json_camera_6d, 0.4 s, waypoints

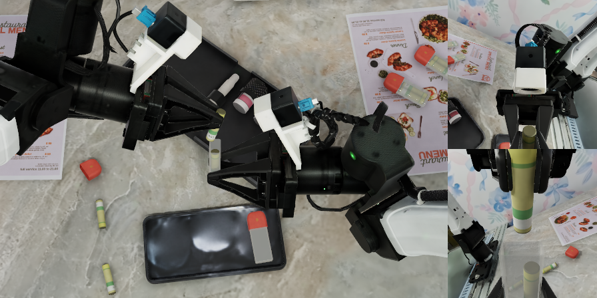R -5 25 709, -100 0 1, 1 -68 74, 25. L -16 -37 654, 95 22 22, 1 68 -73, 9. Camera 850, 0 -36 -93
{"right": {"position": [-0.005, 0.025, 0.709], "rotation": [-0.004, -0.737, -0.675, 0.009, -0.675, 0.737], "gripper": 0.025}, "left": {"position": [-0.016, -0.037, 0.654], "rotation": [0.314, -0.700, -0.641, 0.012, 0.678, -0.735], "gripper": 0.009}}

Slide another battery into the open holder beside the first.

{"right": {"position": [-0.005, 0.027, 0.711], "rotation": [0.003, -0.733, -0.681, 0.005, -0.681, 0.733], "gripper": 0.000}, "left": {"position": [-0.018, -0.018, 0.671], "rotation": [0.325, -0.722, -0.611, 0.012, 0.649, -0.761], "gripper": 0.000}}
